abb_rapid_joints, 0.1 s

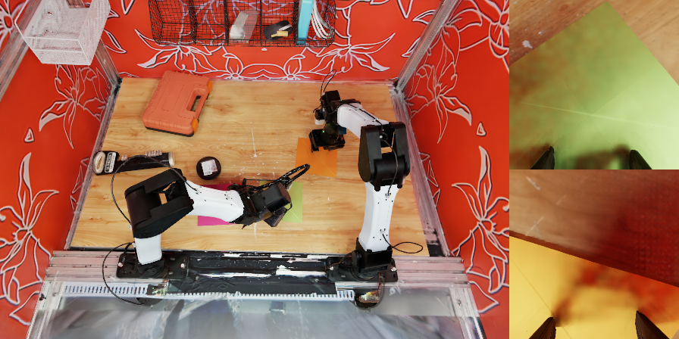R joints 10 124 89 -51 -2 0, 415 -224 16, 9 6 -99, 17 -98 -5, 57. L joints -68 105 52 -6 -15 -23, 192 -53 15, 42 -36 -84, -65 -76 0, 57. Camera -180 11 937, 48 0 -88, 1 -100 1
T_ROB_R: MoveAbsJ [10.3,123.5,88.7,-50.9,-2.3,0.4], vmax, fine, tool0;
T_ROB_R: g_MoveTo 57.1;
T_ROB_L: MoveAbsJ [-68.4,105.4,51.7,-5.9,-14.8,-22.5], vmax, fine, tool0;
T_ROB_L: g_MoveTo 57.0;

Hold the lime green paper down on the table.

T_ROB_R: MoveAbsJ [6.2,115.7,75.4,-48.4,0.0,-4.9], vmax, fine, tool0;
T_ROB_R: g_MoveTo 56.4;
T_ROB_L: MoveAbsJ [-68.5,105.9,52.3,-7.5,-14.7,-23.0], vmax, fine, tool0;
T_ROB_L: g_MoveTo 56.1;
